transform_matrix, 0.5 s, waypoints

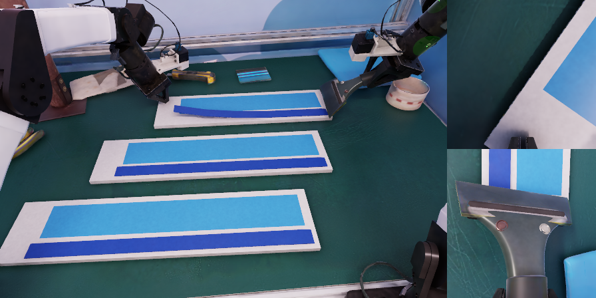R 456 -399 99, 27 37 -89, 96 -2 28, 29. L 537 96 25, 27 -27 -92, -83 -55 -8, 6. Camera -98 -37 462, 70 -2 -71, -6 -100 -3
right matrix: -0.086 0.960 0.268 0.456 0.930 -0.019 0.367 -0.399 0.358 0.281 -0.891 0.099; gripper: 0.029
left matrix: 0.488 -0.831 0.266 0.537 -0.788 -0.551 -0.274 0.096 0.374 -0.076 -0.924 0.025; gripper: 0.006

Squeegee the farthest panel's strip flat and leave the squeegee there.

right matrix: -0.084 0.959 0.272 0.453 0.921 -0.029 0.387 -0.397 0.379 0.283 -0.881 0.101; gripper: 0.023
left matrix: 0.495 -0.833 0.248 0.531 -0.795 -0.549 -0.257 0.098 0.350 -0.070 -0.934 0.015
